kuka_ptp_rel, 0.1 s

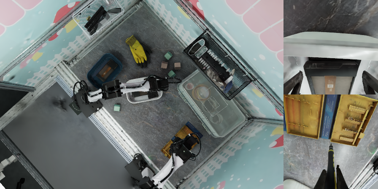R joints 6 89 77 -79 -1 75, 264 -275 155, -2 0 -100, -94 -35 2, 15. L joints -29 127 100 -63 0 -3, 372 100 32, -1 0 -100, -42 -91 0, 93. Camera 247 42 1517, 3 4 -100, 78 -62 0

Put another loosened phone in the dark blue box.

R: GRIP(0.0)
L: GRIP(51.2)
